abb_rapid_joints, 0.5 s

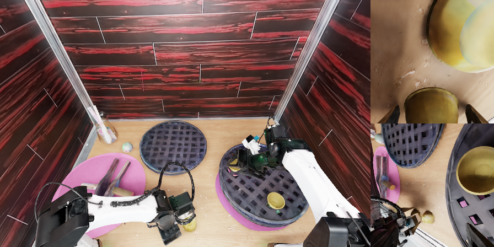R joints -2 81 69 -63 -40 10, 284 -203 188, 21 63 -75, -4 -76 -65, 77. L joints -64 95 53 -47 0 -5, 116 65 15, 0 -1 -100, -86 -50 0, 75. Camera -75 -27 796, 70 3 -71, 2 -100 -3
T_ROB_R: MoveAbsJ [-2.2,80.9,68.9,-63.4,-39.8,10.1], vmax, fine, tool0;
T_ROB_R: g_MoveTo 77.4;
T_ROB_L: MoveAbsJ [-64.4,95.0,52.7,-47.0,-0.5,-4.9], vmax, fine, tool0;
T_ROB_L: g_MoveTo 75.4;

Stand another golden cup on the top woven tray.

T_ROB_R: MoveAbsJ [6.4,113.9,88.9,-72.9,-69.6,14.1], vmax, fine, tool0;
T_ROB_R: g_MoveTo 76.4;
T_ROB_L: MoveAbsJ [-64.3,95.1,52.3,-46.7,-0.4,-4.8], vmax, fine, tool0;
T_ROB_L: g_MoveTo 57.8;
